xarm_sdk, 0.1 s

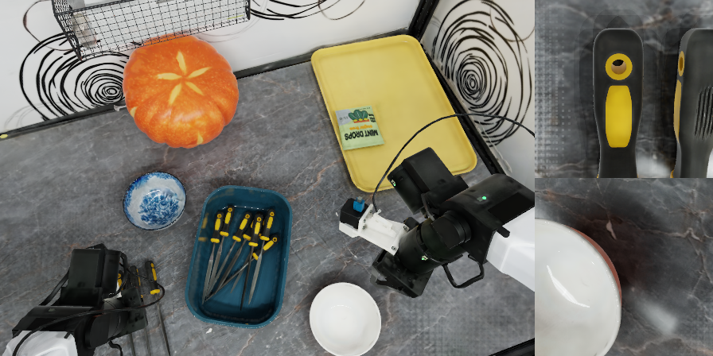R 220 -213 121, -1 31 -95, 55 -79 -26, 25. L 311 209 15, 21 1 -98, 1 -100 -1, 5. Camera 148 -3 754, 41 -13 -90, -31 -95 0
right.set_servo_cartesian([220.3, -212.8, 121.0, -164.6, -9.2, 32.5])
right.set_gripper_position(245)
left.set_servo_cartesian([311.3, 209.0, 14.7, -179.6, -12.4, 0.7])
left.set_gripper_position(47)

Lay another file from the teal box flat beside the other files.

right.set_servo_cartesian([220.3, -212.8, 121.1, -164.6, -9.3, 32.5])
right.set_gripper_position(256)
left.set_servo_cartesian([311.3, 208.0, 29.8, -179.7, -12.5, 0.7])
left.set_gripper_position(151)
